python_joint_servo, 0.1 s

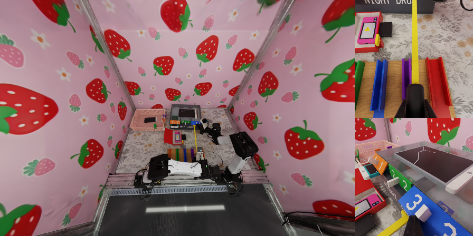R joints 14 104 39 53 -33 -6, 415 -113 131, 67 72 -18, 73 -68 -3, 0. L joints -90 112 87 -59 -48 -84, 124 -71 124, 75 -5 -66, -7 -100 0, 20. Camera -119 87 893, 63 -2 -77, -3 -100 0
right.servo_j([0.248, 1.819, 0.673, 0.919, -0.584, -0.107])
right.gripper.move(0.000)
left.servo_j([-1.575, 1.946, 1.512, -1.038, -0.834, -1.467])
left.gripper.move(0.020)

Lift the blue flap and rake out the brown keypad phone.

right.servo_j([0.248, 1.812, 0.675, 0.924, -0.575, -0.109])
left.servo_j([-1.554, 1.962, 1.530, -0.998, -0.839, -1.413])
left.gripper.move(0.000)
